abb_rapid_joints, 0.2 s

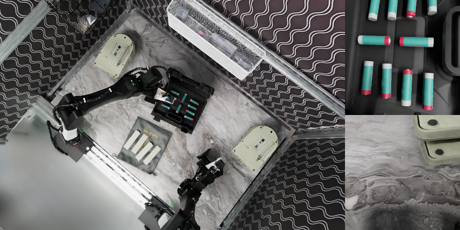R joints -2 97 22 46 2 8, 384 -323 35, 87 -7 -50, -13 -99 -10, 93. L joints -21 120 95 -38 22 50, 450 70 95, 27 -48 -83, -95 -29 -14, 24. Camera 309 -103 1096, 10 8 -99, 64 -77 0
T_ROB_R: MoveAbsJ [-2.2,97.2,21.9,45.9,2.4,8.1], vmax, fine, tool0;
T_ROB_R: g_MoveTo 93.2;
T_ROB_L: MoveAbsJ [-21.0,119.7,95.1,-38.3,21.7,50.0], vmax, fine, tool0;
T_ROB_L: g_MoveTo 23.7;

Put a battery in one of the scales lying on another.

T_ROB_L: MoveAbsJ [-21.1,121.7,93.9,-43.0,24.3,49.9], vmax, fine, tool0;
T_ROB_L: g_MoveTo 24.5;
